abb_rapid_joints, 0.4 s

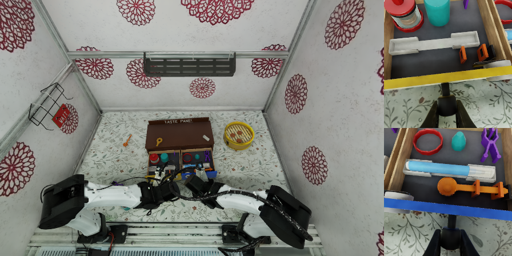R joints 56 75 29 -16 26 39, 215 -116 55, 63 12 -77, 18 -98 0, 21. L joints -68 91 43 -24 -36 -61, 200 63 54, 64 -3 -77, -4 -100 0, 20. Camera -139 -87 894, 64 1 -77, 0 -100 -1
T_ROB_R: MoveAbsJ [56.3,75.4,29.1,-15.5,26.3,39.5], vmax, fine, tool0;
T_ROB_R: g_MoveTo 20.9;
T_ROB_L: MoveAbsJ [-68.3,91.0,42.9,-24.2,-35.9,-61.0], vmax, fine, tool0;
T_ROB_L: g_MoveTo 20.4;

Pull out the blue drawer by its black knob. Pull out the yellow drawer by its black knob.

T_ROB_R: MoveAbsJ [56.0,75.3,28.8,-15.0,25.9,38.4], vmax, fine, tool0;
T_ROB_R: g_MoveTo 39.6;
T_ROB_L: MoveAbsJ [-68.1,90.8,43.2,-24.5,-35.7,-60.7], vmax, fine, tool0;
T_ROB_L: g_MoveTo 39.6;
